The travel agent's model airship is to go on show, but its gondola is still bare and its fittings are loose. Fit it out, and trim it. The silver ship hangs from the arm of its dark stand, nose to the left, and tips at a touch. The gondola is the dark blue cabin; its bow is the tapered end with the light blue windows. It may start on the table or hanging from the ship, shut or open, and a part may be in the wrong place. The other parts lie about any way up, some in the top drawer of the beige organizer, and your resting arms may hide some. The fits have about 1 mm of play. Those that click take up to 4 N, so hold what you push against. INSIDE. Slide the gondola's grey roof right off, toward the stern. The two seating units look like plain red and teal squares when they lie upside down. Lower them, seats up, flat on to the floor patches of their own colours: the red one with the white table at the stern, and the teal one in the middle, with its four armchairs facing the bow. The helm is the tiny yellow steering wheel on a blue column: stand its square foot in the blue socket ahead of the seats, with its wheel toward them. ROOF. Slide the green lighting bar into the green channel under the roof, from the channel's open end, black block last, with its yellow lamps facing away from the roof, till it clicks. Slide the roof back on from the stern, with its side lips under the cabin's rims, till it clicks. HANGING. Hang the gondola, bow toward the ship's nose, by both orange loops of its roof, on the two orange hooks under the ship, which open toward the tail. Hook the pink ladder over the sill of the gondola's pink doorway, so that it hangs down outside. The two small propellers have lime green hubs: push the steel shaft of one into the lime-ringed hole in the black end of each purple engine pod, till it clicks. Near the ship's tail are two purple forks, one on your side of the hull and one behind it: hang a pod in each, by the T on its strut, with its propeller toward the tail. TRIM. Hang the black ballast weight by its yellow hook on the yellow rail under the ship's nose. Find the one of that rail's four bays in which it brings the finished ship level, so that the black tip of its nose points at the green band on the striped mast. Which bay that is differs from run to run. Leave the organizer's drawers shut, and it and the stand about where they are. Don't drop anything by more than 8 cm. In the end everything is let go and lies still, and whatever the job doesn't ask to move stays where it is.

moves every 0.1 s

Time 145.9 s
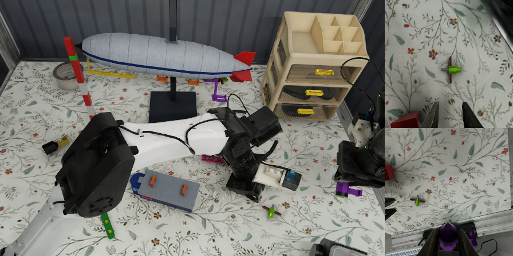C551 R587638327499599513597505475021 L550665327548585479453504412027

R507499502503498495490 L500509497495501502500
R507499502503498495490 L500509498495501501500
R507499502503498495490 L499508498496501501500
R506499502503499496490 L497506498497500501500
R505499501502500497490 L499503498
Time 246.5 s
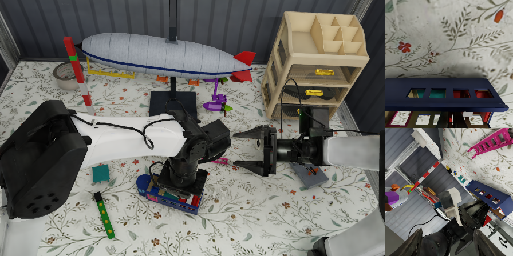C551 R533649354403520515504572431061 L505672331502600502595499468003

L499495501
L499495500
L500495500
L500495501
L500495501
L500497501
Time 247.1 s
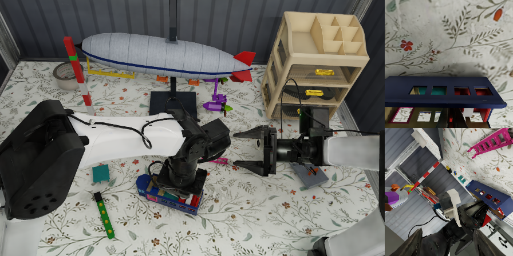C551 R533649354403520515504572431061 L505671330502600502595499468003

L501498501
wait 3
L501501501
L501502501
L502504501501500499497
L502505501
L502506501
L501507501
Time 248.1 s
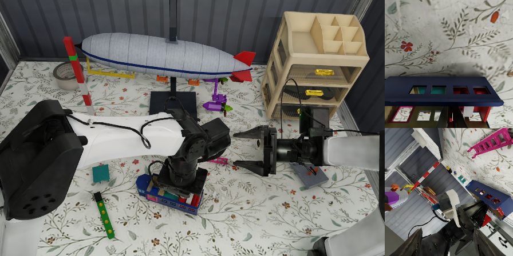C551 R533649354403520516504572431061 L505671331503600502595498468003

L500507500
L499507500
L499507499
L499507499
L499506499
L499504500
L499503500
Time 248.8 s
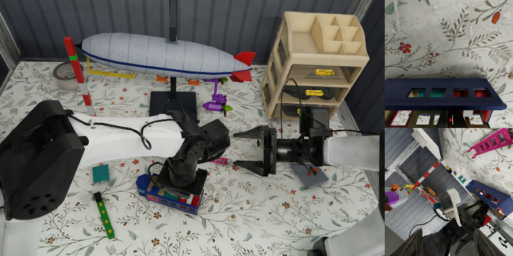C551 R533649354403520515504572431061 L505672331503600503595498468003

L499503499
L499503499
L499502499
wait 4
L500501500500500500514
L500501500501500500508
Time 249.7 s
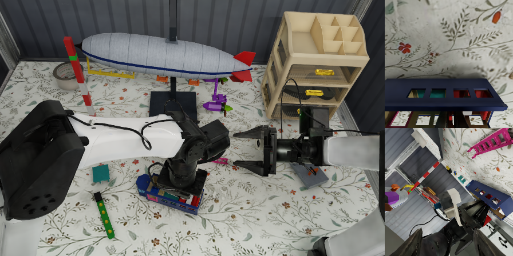C551 R533649354403520516504572431061 L505672331503600503595498468009

L500501500500500500505
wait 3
L499496500
L499491501
L498487501
L498483501
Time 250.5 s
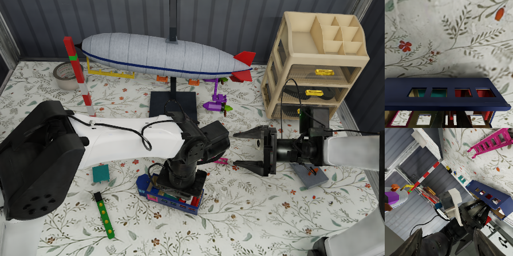C551 R533649354403520516504572431061 L505672330502600503595499467011

L499474502
L500467502
L488461505503496498540
L475459506504492497540
L462465508505488497535
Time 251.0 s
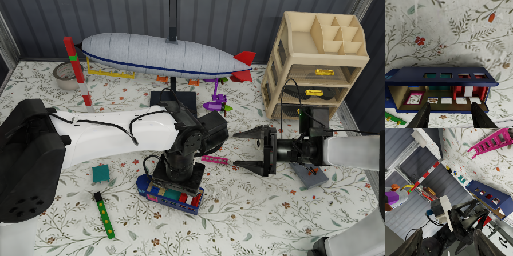C551 R533649354403520516504572431061 L502664331503600504595498470053

L452476510506484499515
L450487510506482500508
L453493511507482500500
L456493514508482499500
L458492517510482497500
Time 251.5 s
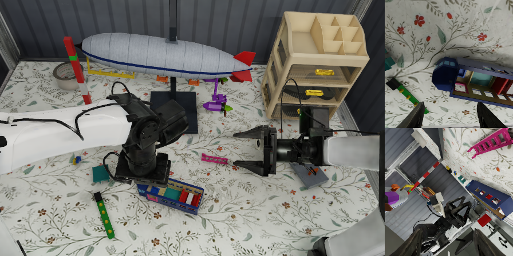C551 R533649354403520516504572431061 L481661334500600510600501491064

L459494518510483497500
L459497519511484498500
L462499519511485498500
L471498516509488498500
L476498515509490498500
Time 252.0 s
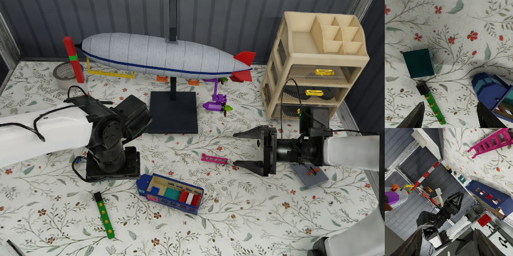C551 R533649354403520516504572431061 L466662338497599517600501509064

L481498515509491498500
L482500513508492499500
L484499513508493499500
L487497512507494499500
L489496511507494499500
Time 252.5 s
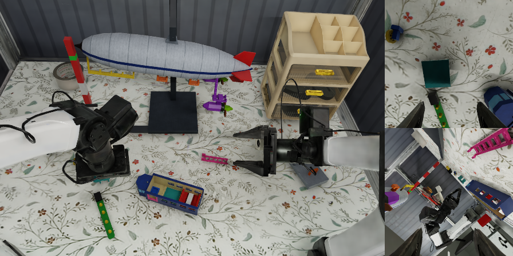C551 R533649354403520516504572431061 L459664341495597522598501518064

L490496510507495498500
L490496508506495499500
L490496508506495499500
L491496509506496499500
L493496508505497499500
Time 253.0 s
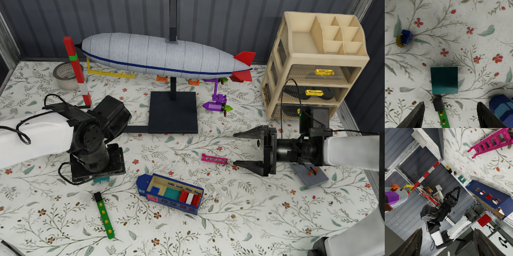C551 R533649354403520516504572431061 L456665343494597525597500523064

L495495506504497499500
L498494506504498499500
L499494505504499499500
L499494505504499499500
L498494504503499499500
L498495503503499499500
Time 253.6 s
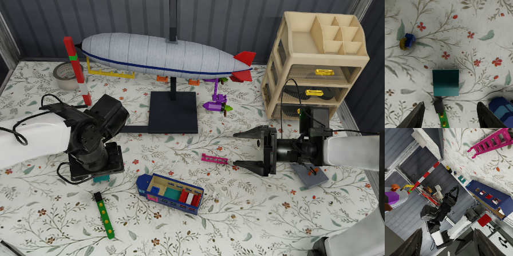C551 R533649354403520516504572431061 L455664344494596527597499524064

L499497502
hold
hold
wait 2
L500503496505499501500
L499504492510499502500
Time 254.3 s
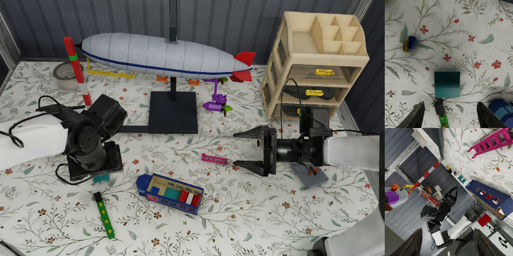C551 R533649354403520516504572431061 L454665343493595530597499525064

L499504490512499503500
L502499497511500501500
L503498502511499501500
L502499502511499501500
L502501498512499502500
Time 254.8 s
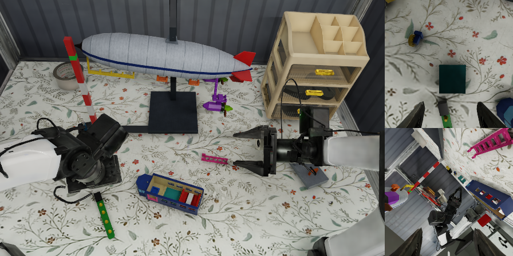C551 R533649354403520516504572431061 L453666340491591540597499525064

L502501497512499502500
L502499499511499502500
L501498503508498501500
L501496504505498500500
L501497504503499500500
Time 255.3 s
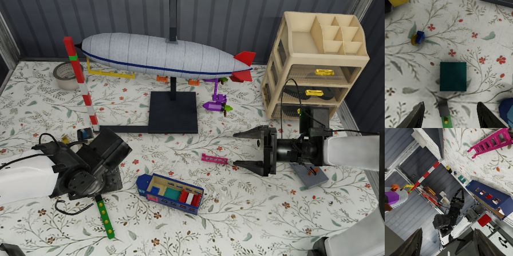C551 R533649354403520516504572431061 L454667338488586549597499525064

L502498503
L502498502
L502498502
L502499501
L502499501
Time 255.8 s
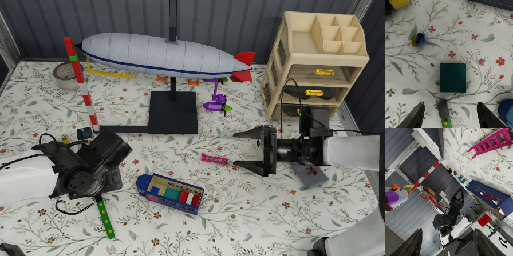C551 R533649354403520516504572431061 L454666339488586550597499525064

hold
hold
hold
L501498500508500502500
L502496500515500504500
L501495499521500506500
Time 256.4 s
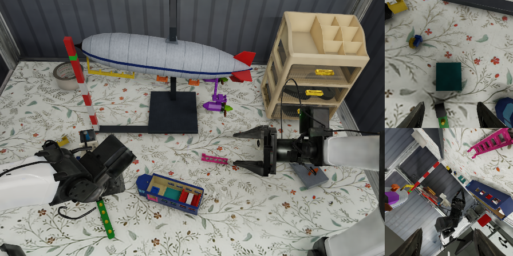C551 R533649354403520516504572431061 L455666338488581557597499522064

L498493501525498507500
L496493504520497504500
L495493506513496502500
L495493507508496500500
L496495505504497500500
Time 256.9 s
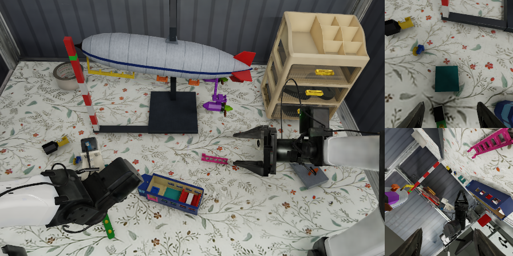C551 R533649354403520516504572431061 L456665338484569571598500522064

L496498502502498500500
L496499501
L497500501
L497501500
L498502499
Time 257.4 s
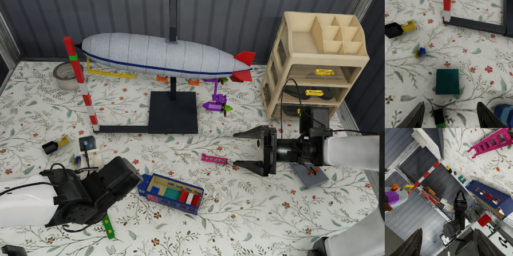C551 R533649354403520516504572431061 L456664339483568572597499523064

L498502499
hold
hold
hold
hold
L499504504
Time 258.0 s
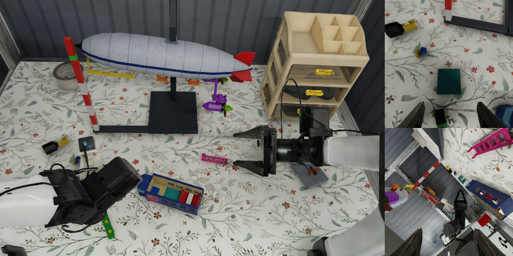C551 R533649354403520516504572431061 L455664339483568572597499524064

L497509508
L497512511
L499515513
L503514513498503500500
L505513512498503499500
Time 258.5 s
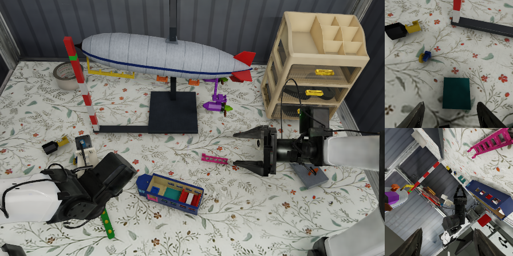C551 R533649354403520516504572431061 L451668343479567571596500527064

L506511510498503499500
L507508506498504499500
L506508505498504499500
L505509505498503499500
L504511506498503499500
